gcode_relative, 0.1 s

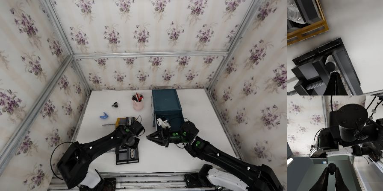R 154 -3 288, 4 100 -2, -5 -1 -100, 10. L 210 109 70, 19 -3 -98, -38 -93 -4, 0. Camera -114 34 904, 66 -2 -75, -5 -100 -2

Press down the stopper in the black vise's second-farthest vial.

T1 G91 G1 X0.0 Y0.0 Z0.0 A0.0 B0.0 C0.0 S0.0
